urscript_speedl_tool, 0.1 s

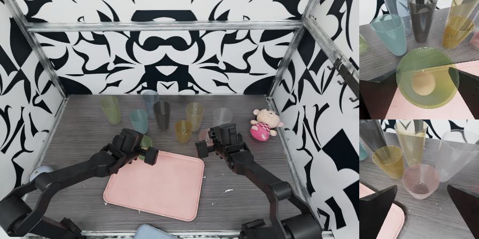R 143 770 495, -20 65 73, 96 0 27, 86. L -151 779 475, 28 66 70, 93 1 -37, 77. Camera 888, 0 79 62, 100 0 0

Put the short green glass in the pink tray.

speedl(in_tool([-0.004, -0.002, 0.001, 0.00, 0.00, 0.00]), a=5) # right
rq_move(0) # right
speedl(in_tool([-0.192, -0.025, -0.214, -0.25, 0.04, 0.20]), a=5) # left
rq_move(90) # left
